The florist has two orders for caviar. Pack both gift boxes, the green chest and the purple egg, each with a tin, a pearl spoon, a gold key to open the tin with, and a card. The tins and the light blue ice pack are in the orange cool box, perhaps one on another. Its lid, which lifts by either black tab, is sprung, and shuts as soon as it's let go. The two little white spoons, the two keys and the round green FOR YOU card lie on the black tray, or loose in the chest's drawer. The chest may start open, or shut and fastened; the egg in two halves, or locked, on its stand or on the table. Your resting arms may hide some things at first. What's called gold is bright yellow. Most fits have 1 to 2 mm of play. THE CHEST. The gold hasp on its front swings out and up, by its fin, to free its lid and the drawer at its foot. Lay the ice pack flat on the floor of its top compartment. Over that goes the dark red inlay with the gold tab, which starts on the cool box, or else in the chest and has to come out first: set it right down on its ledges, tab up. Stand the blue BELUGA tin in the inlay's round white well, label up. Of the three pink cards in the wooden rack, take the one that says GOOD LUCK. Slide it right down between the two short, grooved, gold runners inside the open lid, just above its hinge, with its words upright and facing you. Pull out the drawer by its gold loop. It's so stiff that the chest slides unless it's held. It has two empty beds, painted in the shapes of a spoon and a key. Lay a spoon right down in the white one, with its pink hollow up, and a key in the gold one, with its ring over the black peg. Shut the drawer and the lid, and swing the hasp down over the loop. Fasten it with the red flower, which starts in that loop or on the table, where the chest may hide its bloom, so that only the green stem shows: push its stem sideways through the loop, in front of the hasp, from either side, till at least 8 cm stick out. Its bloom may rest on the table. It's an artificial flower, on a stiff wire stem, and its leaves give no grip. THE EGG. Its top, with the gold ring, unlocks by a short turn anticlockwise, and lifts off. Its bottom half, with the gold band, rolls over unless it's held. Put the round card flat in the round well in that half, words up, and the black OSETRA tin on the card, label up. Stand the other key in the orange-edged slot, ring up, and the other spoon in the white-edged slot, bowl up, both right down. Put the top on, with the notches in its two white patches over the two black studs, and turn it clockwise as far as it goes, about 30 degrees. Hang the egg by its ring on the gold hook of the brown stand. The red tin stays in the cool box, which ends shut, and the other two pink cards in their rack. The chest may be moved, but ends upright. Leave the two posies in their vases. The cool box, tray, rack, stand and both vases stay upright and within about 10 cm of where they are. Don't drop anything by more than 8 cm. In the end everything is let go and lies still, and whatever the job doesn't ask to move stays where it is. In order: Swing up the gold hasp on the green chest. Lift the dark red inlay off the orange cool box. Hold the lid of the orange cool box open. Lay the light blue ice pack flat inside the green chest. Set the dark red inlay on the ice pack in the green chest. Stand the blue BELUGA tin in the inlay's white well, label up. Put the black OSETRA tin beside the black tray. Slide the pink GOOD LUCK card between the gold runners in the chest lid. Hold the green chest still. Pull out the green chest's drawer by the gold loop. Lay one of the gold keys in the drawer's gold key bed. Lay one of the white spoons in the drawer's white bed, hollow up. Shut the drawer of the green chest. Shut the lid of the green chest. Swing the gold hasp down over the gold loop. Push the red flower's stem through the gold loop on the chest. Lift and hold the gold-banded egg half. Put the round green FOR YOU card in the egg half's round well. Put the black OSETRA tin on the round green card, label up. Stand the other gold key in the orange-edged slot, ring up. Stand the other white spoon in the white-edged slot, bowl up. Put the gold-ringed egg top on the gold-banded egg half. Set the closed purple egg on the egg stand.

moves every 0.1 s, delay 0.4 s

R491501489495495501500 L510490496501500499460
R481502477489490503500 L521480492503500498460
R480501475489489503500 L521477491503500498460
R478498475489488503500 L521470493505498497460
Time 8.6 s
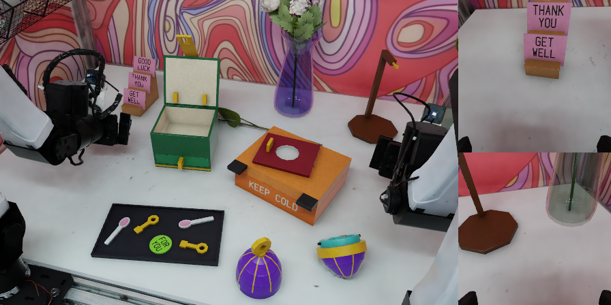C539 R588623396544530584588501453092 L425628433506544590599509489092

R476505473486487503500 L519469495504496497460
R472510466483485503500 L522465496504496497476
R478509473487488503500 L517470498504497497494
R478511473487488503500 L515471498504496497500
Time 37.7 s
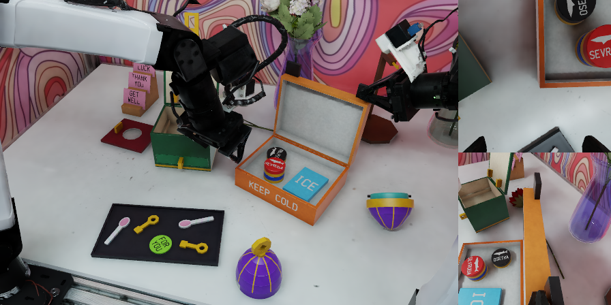C539 R556593402432541561566500575000 L495620389520595523578499437069

L534501489503497499500
L529501492503497499500
L525499495503497499500
L519497500503496499500
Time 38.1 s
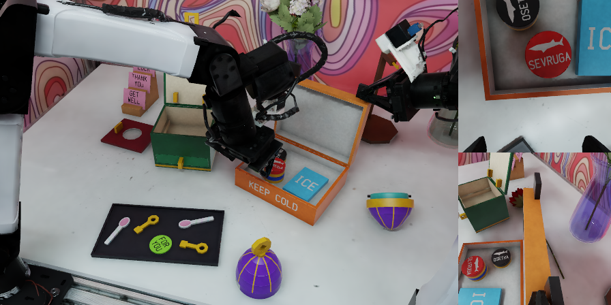C539 R556593402432541561566500575000 L509622381519596521575499434069

L516497502503497499500
L513497503503497499500
L512497503503497499500
L512497503503497499500
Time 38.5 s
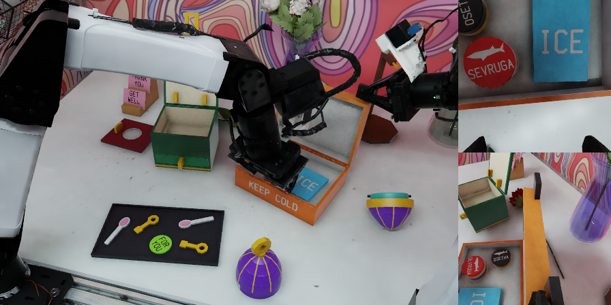C539 R556593402432541561566500575000 L516624376520596521574499433069

L512497503503497498500
L511497504503497498500
L511497505503497498500
L512496505503497498500
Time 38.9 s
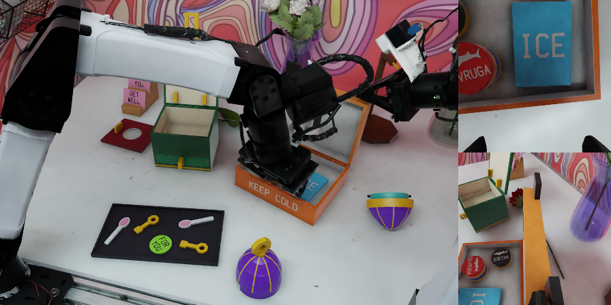C539 R556593402432541561566500575000 L519625374520596520573499432069

L510496507503496498500
L507495508503496498500
L505495509503496499500
L505495509503496499500
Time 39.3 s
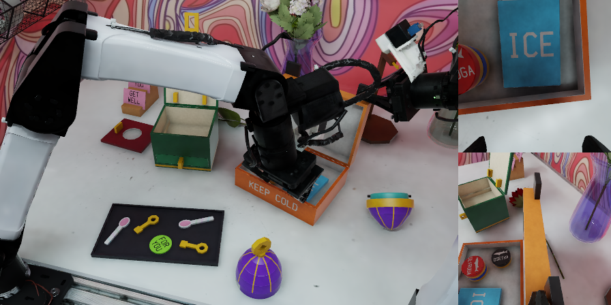C539 R556593402432541561566500575000 L521626373520596520573499431069

L505495509503496499500
L504495509503496499500
L503497507503497499500
L501498505502498499500
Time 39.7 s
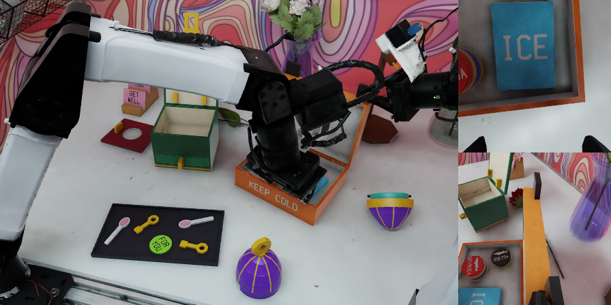C539 R556593402432541561566500575000 L521626372520596520573499431069

L501499504
L501500502
hold
hold
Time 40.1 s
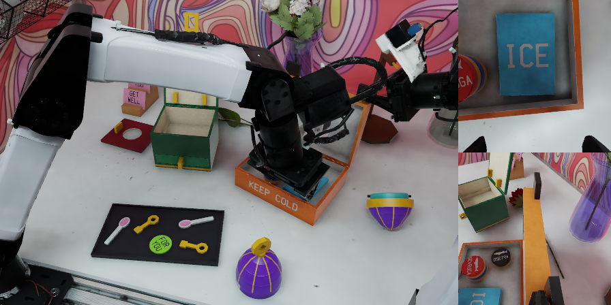C539 R556593402432541561566500575000 L522625374521595523574500433069

L508506509
L513512516
L515514518
L510516517
L506514512500500499500
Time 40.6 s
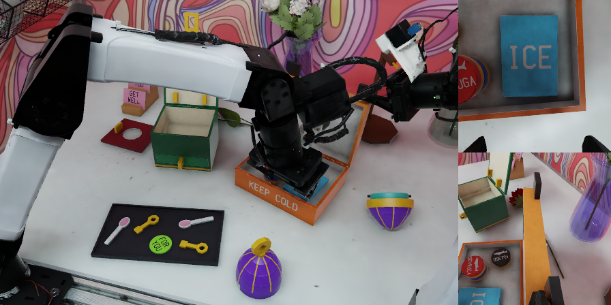C539 R556593402432541561566500575000 L523625374521595524575500433069

L506510507
L505509505
L503511504
L501511504
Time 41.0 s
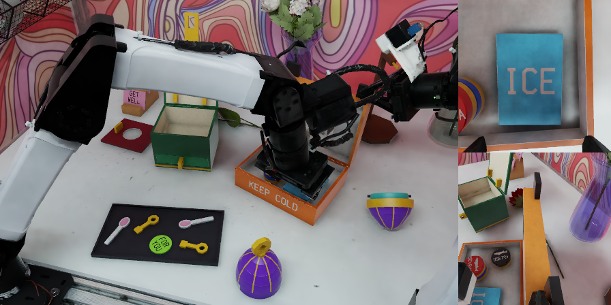C539 R556593402432541561566500575000 L526630379520595524576501435069

L500513504
L499514504
L497513504
L497513503499502502500
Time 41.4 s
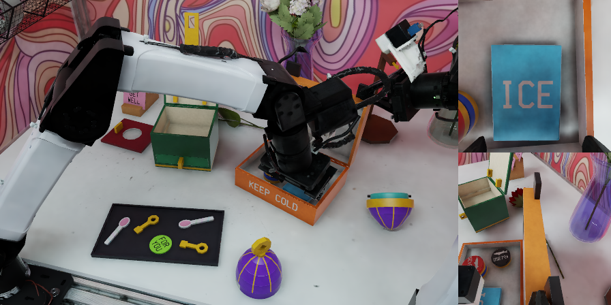C539 R556593402432541561566500575000 L529632380522594525576499435069

L496512503499502502500
L496511502499502503500
L496510502499501502500
L496509501
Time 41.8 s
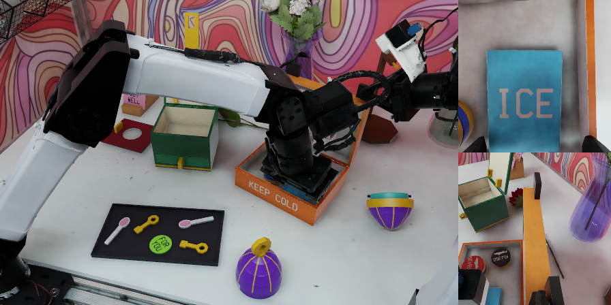C539 R556593402432541561566500575000 L529634380522594525576499435069

L496509501
L496509501
L496509501
L496508500
